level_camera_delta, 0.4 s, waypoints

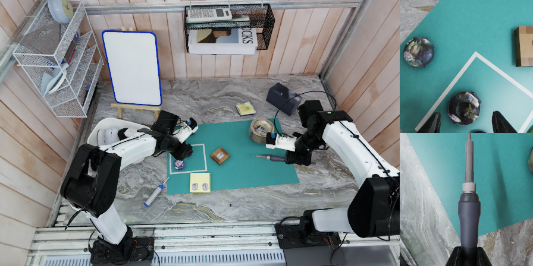R 289 749 391, -20 98 6, 31 0 95, 15. L -76 815 482, 40 84 36, 67 -1 -74, 52. Camera 871, -2 83 56, 100 2 0

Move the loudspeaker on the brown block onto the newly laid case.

R500500500500500500485 L614481485482499520487
